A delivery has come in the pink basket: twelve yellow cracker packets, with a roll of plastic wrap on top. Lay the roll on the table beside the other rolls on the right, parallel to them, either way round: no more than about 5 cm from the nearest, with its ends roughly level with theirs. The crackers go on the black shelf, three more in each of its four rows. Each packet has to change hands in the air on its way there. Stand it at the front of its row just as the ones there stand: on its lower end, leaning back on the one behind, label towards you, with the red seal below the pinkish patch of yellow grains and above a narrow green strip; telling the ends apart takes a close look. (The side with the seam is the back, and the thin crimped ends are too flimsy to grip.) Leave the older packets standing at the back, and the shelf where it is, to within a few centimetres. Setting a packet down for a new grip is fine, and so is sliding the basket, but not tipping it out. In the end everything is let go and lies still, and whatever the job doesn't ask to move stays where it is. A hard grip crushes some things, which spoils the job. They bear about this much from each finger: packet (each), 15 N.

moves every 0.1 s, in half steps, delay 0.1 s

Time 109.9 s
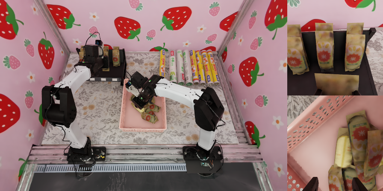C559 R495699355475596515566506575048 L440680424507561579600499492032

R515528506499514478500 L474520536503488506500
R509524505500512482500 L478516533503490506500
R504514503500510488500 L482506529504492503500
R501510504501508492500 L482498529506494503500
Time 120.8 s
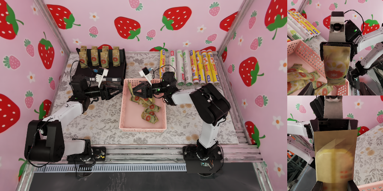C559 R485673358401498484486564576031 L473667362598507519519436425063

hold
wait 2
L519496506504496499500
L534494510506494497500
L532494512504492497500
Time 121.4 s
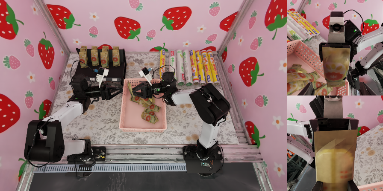C559 R485673358401498483486564576031 L475666362598506518518437424063

L525502519502490498500
L521514521496488501500
L523518521494490501500
L521520519494490501500
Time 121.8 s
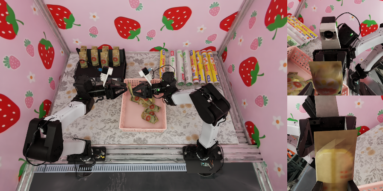C559 R485673358401498483486564575031 L480664362598504518517440422063

L511518521494490501500
L509516521496490501495
L511514519496492501495
L515516518496494501495
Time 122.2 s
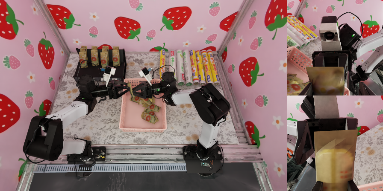C559 R485674358401498483486564576031 L483664363598504520518440422061

L515514518496494501495
L510512517496494503495
L504508516498494502495
L502506516498494502495
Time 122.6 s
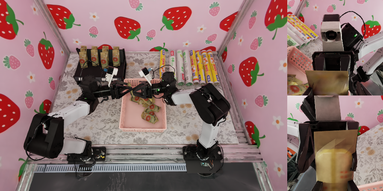C559 R485674358401498483486564576031 L485666363598505520519439423054

L500506514498494500495
L500506514498496500495
L502506512498496500495
L501504510498498500495
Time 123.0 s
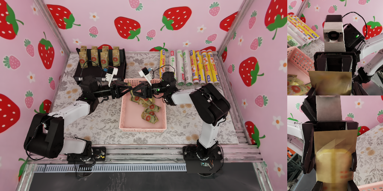C559 R485673358401498483486564576031 L485666364598505521520438424047

L501502508500498500495
L499500506500498500495
L498500502500498500495
L498500500500498500495
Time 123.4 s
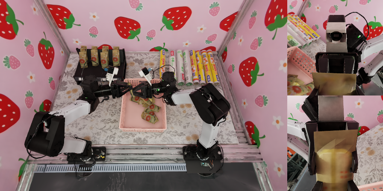C559 R485673358401498483486564576031 L485666365597505522520438424040

L498500500500500500495
L500500500500500500495
L500500498500500500495
hold
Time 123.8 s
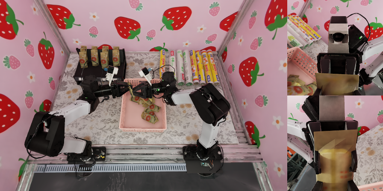C559 R485673358401498483486563576031 L485667365597506523521438424033

hold
hold
R502500500500500500529
R502500500500500500529
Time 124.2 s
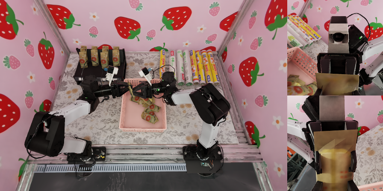C559 R485673358401498483486563576038 L485667365597506523521438424032

R502500500500500500516
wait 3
R521502503 L488500498
R539504507 L474500499500498502500
R557518506505504491500 L456502506501494506500
